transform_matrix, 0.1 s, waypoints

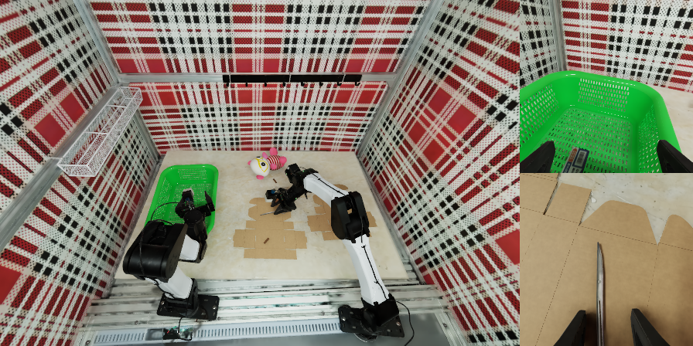R 403 20 17, -21 59 -78, 95 31 -2, 36. L 359 358 132, 93 35 -8, 36 -93 9, 87. Camera -119 70 855, 66 3 -75, 7 -100 2
right matrix: -0.235 0.949 -0.209 0.403 0.742 0.314 0.593 0.020 0.628 -0.015 -0.778 0.017; gripper: 0.036
left matrix: 0.043 0.361 0.932 0.359 0.110 -0.929 0.354 0.358 0.993 0.087 -0.080 0.132; gripper: 0.087

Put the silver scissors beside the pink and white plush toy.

right matrix: -0.248 0.945 -0.214 0.400 0.731 0.328 0.598 0.019 0.635 -0.008 -0.772 0.007; gripper: 0.037
left matrix: 0.043 0.361 0.932 0.359 0.110 -0.929 0.355 0.358 0.993 0.088 -0.079 0.132
